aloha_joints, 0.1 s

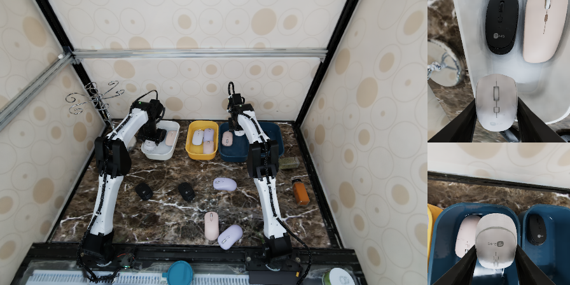R joints 12 146 142 -58 14 7, 594 -210 105, 49 -13 -86, 0 -99 14, 58. L joints -13 144 139 -81 -13 -4, 498 236 90, 13 20 -97, -12 -97 -22, 58. Camera -167 -97 858, 66 2 -75, 2 -100 0
[-0.226, 2.514, 2.428, -1.408, -0.230, -0.073, 0.63, 0.218, 2.555, 2.480, -1.006, 0.240, 0.125, 0.62]

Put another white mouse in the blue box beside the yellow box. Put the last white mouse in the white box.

[-0.223, 2.546, 2.336, -1.293, -0.222, -0.095, 0.49, 0.213, 2.636, 2.488, -0.992, 0.228, 0.148, 0.48]
